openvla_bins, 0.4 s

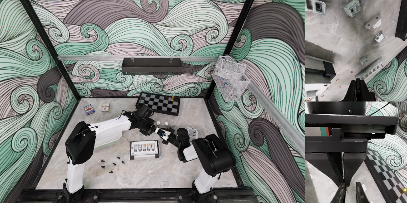R 34 178 847, -74 -35 58, 50 -86 11, 16. L 10 180 860, 51 39 76, 48 -87 12, 7. Camera 854, 1 -69 -72

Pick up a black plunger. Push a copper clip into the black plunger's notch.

128 127 128 129 127 128 48 128 128 128 128 128 128 0
